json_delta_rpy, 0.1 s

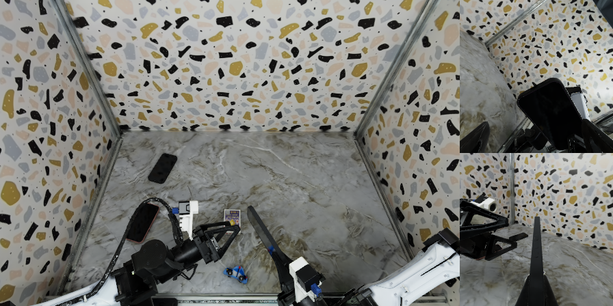R 59 -56 305, 88 47 1, 47 -88 9, 9. L 133 54 292, 50 -86 11, -51 -20 84, 91. Camera -138 62 889, 65 -1 -76, 0 -100 1

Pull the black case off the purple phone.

{"right": {"grip": 0.00}, "left": {"position": {"x": -0.6, "y": 2.0, "z": -1.8}, "rotation": {"roll": 1.9, "pitch": -3.6, "yaw": -0.3}, "grip": 1.00}}
